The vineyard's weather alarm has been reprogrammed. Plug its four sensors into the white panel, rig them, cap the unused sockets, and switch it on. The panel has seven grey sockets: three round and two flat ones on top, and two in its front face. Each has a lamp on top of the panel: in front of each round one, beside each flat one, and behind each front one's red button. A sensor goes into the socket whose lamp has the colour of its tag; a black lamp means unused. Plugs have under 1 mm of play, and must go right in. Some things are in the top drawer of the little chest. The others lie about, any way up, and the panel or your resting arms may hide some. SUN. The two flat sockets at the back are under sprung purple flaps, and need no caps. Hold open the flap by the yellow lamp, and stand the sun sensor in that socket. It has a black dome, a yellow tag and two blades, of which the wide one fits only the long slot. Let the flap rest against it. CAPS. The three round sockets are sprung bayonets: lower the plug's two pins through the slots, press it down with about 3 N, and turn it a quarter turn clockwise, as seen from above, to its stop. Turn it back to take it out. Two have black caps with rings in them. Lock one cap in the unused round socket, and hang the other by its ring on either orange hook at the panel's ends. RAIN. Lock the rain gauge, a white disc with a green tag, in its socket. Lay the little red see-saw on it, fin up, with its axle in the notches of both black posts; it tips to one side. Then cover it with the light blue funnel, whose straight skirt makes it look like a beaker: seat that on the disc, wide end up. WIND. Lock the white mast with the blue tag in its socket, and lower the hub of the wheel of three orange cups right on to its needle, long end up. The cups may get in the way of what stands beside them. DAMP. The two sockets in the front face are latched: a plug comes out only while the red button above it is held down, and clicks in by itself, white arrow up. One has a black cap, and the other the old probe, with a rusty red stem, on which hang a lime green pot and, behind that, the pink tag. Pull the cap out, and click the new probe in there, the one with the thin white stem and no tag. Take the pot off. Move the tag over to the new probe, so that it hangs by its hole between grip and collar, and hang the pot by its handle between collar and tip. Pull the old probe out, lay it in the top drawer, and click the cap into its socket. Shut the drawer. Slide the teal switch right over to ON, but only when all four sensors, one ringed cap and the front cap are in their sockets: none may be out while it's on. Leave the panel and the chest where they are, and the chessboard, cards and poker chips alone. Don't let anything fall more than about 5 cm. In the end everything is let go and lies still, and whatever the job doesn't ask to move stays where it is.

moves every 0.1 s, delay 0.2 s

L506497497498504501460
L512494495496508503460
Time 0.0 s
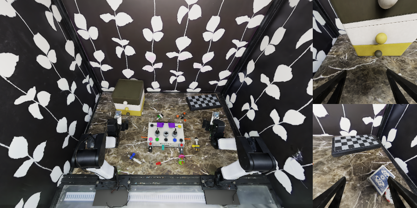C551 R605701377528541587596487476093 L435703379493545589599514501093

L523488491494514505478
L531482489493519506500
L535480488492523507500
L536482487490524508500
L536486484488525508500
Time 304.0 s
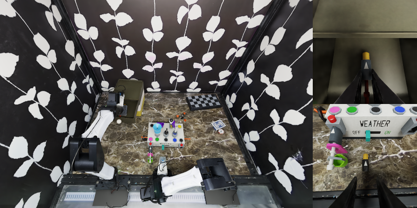C551 R511713299504570571600498496043 L444681384504579561600501492022

L500498499
L499499499
L498499499
L498499499
L498499499
L498499500
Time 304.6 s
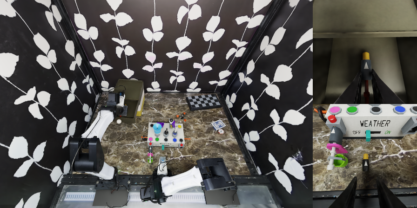C551 R511713299504570571600499496043 L445681384507579561599500490022

L498499501
L498499501
L498499501
L498499501
L498499501
L499499501
L499499501
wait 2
R498507506499500501500
R496512511499499502500
R497514512
R498514512
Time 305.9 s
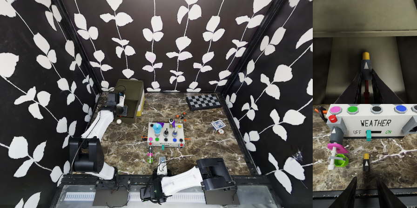C551 R510713299503571571600500496043 L445681383507579561599500490022

R498512509
R499512508
R501512508
R501511508
R503511507501500498500
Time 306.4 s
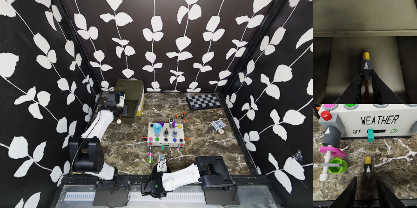C551 R509717303501571570600502496043 L445681383507579560599500490022

R505511507501500497500
R506511507501500496500
R507511506501500495500
R505510504501500496500
R505509503501499496500
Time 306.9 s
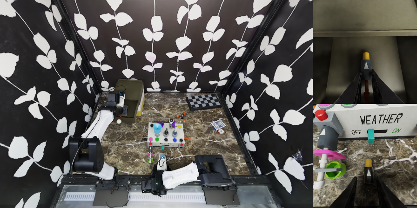C551 R509718305501572570600503496043 L445681383506580560599500490022

R505509502501499496500
R505509502501499496500
R505509502501500496500
R505508502501500496468
R504507502501500497468
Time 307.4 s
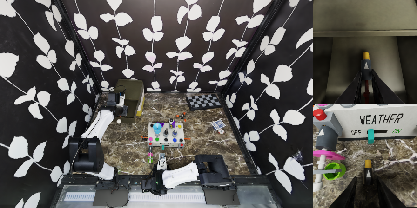C551 R510719305501572570600502496043 L445681383506580560599500490022

R503504502501500498483
R502503501500500499491
R502503501500500499491
R502503500499500499491
R502503500
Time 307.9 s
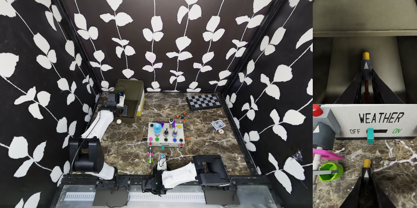C551 R510720306502570571600500496022 L445681383506580560599500490022

R502503499
R502503499
R502502499
R502502499
R502502499
R502502499
R502502499
R502494499 L500499501501500500518
R502486499 L500499501501500500518
R515480501 L499496495499500500513
R528474504500500499490 L499494488
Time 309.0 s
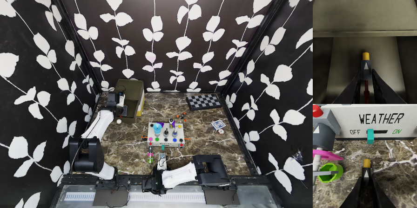C551 R510720306502570571600500497022 L445681384506579561599500490032

R529472504 L499493486497500500500
R529470505501500503490 L498486483498500500469
R528473506502500505490 L498479482500499500469
R535475507502499504490 L497473481501499500485
R523478506502499505490 L497477484501499500487
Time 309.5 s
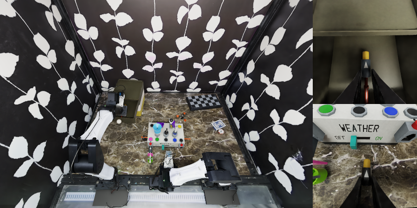C551 R523716308507571571600495496021 L445679382506580560599500490023

R520478507503499506490 L497474481501500500487
R523478508503499506490 L496472476499500500487
R532478510504499505490 L495466471
R519478508504499506490 L496473475
R506481510504499506490 L497479466498500500490
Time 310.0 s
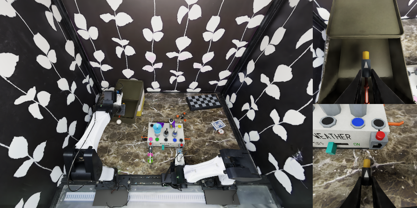C551 R538713310508571570600494495021 L444669378506578562600500491022

R499484513504498505490 L497486459
R499486514504499504490 L496488458497501500490
R495485510504498505490 L495495454
R490485506504498506490 L496506451
R490486504504498506490 L498515453496502500490
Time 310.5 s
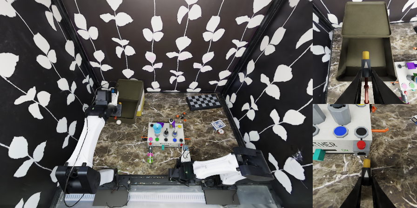C551 R545711314508571570600494494021 L443657368505576565600500492022

R491486504505499506490 L500529460496503500490
R492486503505499506490 L501537469497503500490
R492486503504499506490 L501540477497503500490
R493487503504500506490 L501533487
R494491503503500504490 L501524495
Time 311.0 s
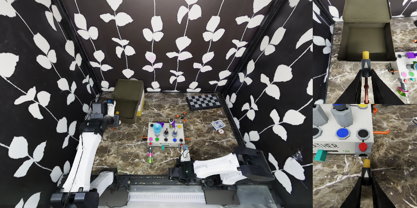C551 R544710314507571570600495496021 L441664352504577564600500493022

R496495501502500502490 L501521498502502500490
R496497500 L502522496
R496498500 L501525494498502500490
R497498499 L501527492495502500490
R497499499 L501529490493502500490
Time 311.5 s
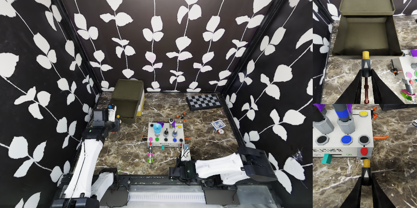C551 R543708315505569573600498496021 L441669352505574568600500493022

L501532488492502500490
L501534486491502500490
L501536484490502500490
L500536483488502500490
L500535482487502501490
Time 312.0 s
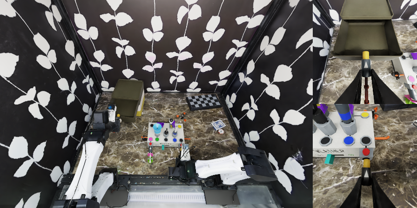C551 R542707315504568573600499496021 L441669353505569572600500492022

L500535481486501501490
L500534481486501501490
L501535481486501501490
L501535481486501501490
L501533481486501501490
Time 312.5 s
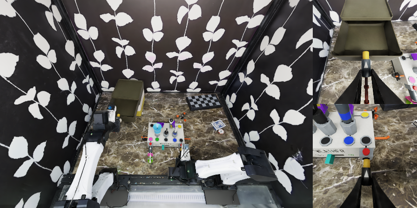C551 R542707315504568573600499496021 L441670354506568573600500492022

L501530481486501500490
L501529481486501500490
L501529481486501500490
L501529481486501500490
R499500499500496503490 L501529481486501501490
R497500498500493506490 L501529481486501501490
R499500499500494506490 L501529481486501501490
R502500502500496503490 L501529481486501500490
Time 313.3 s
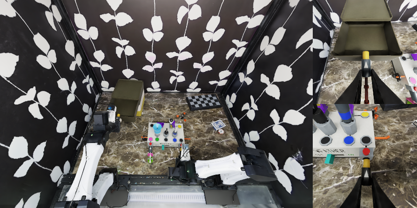C551 R542707315503568573600500497021 L441670354506567574600500492022

R500501502 L500529481486501500490
R502503502 L501529481486501500490
R503503501 L501529481486501500490
R503503501 L501529481486501500490
R503503501 L501529481486501500490
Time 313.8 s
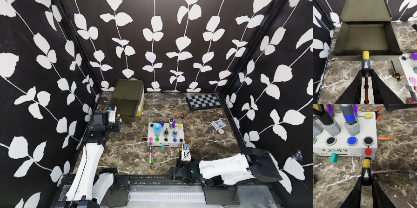C551 R541707315497568573600503501021 L441670354506567574600501492022

R503503501 L500529481486501500490
R503502501 L500529481486501500490
L501529481486501500490
L501529481486501500490
L501529481486500500490
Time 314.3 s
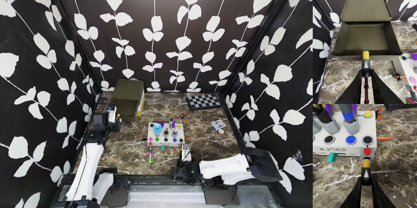C551 R542707315497568573600503501021 L441670354506567574600501491022

L501529481486500500490
R500501501 L501529481486500500490
R499501502 L501528481486501500490
R499500504 L501529481486501500490
R498500504500499501490 L501528481486501500490
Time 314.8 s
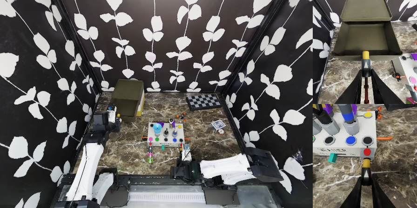C551 R542707316497568573600503501021 L441670354506567574600501491022

R498500506 L501529481486501500490
R498500507 L501529481486501500490
R497499506 L501529481486501500490
R497499506 L501529481486500500490
R497498507 L501529481486500500490
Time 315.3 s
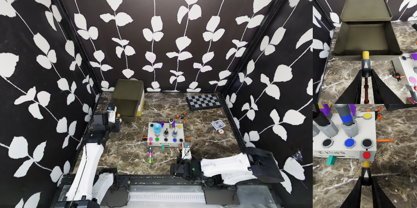C551 R543708318497568573600504501021 L441670354506567574600501491022

R498499507 L501528481486500500490
R499498508501500501490 L501528481486501500490
R499497508503501501490 L501528481486501500490
R499496508503501501490 L501529481486501500490
R500494508504502501490 L501528481486501500490
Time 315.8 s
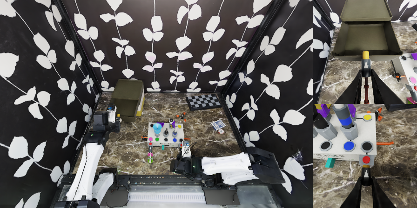C551 R543707320497569572600503502021 L441670354506567574600501491022

R501492509505503501490 L501528482486501500490
R501491509506503501490 L501527482487500500490
R502489512507504501490 L501527482487500500490
R502487514509505502490 L501526482487500500490
R502488514509505502490 L501525482487500500490
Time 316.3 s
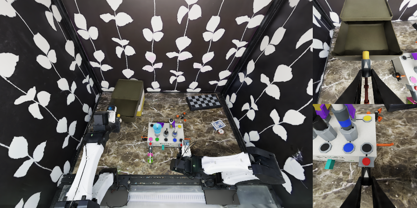C551 R543707321497569572600504501021 L441671354506567574600501491022

R502488513509505501490 L501525483487500500490
R502488513509505501490 L500525483487500500490
R502488514509505501490 L500524483487500500490
R502488514509505501490 L500525483487500500490
R502488513509505501490 L501524483487501500490
R500500500500500500490 L501524483487501500490
L501524483487501500490
L501524483487501500490
L501524483488501500490
R501500498 L501524483488501500490
R501500495 L501524483487500500490
R502500494 L501524483487500500490
R500500492 L501524483488500500490
R499500490 L501524483488500500490
R500500500 L500524483488500500490
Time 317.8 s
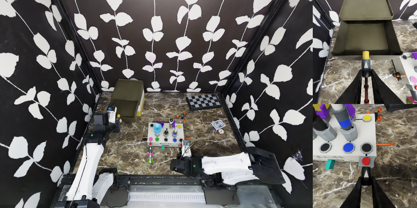C551 R543707321497569572600504501021 L441671353506568573600501491022

R500500500500500500490 L500524483488500500490
L500524483488500500490
L501524483488501500490
L502516483486501500490
L503507484484501500490
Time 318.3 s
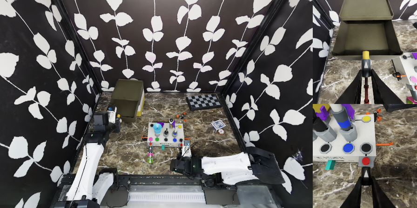C551 R543707321497568573600505500021 L441671353506568573600501491022

L502496487484501500490
L501486491487501500490
L501480495491501500490
L501477498492500500490
L502468508496500500490
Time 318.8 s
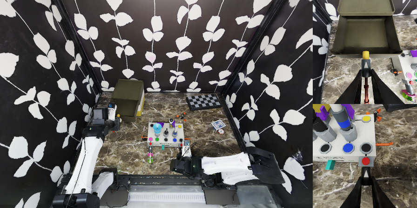C551 R543707321497568573600505500021 L441669353506576565600499491022

L504457518501500501490
L503461517505500501490
L502469512507500500490
L500479506507499500490
L500481506507499499490
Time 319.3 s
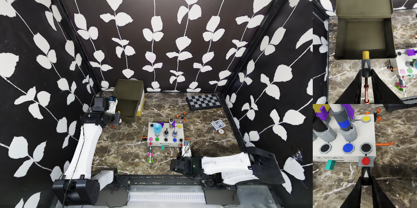C551 R543707321497568573600505500021 L442663356506583556599499490022

L500479509509499499490
L500478510509499499490
L500479509509499500490
L500482508508499500490
L500489506506500500490
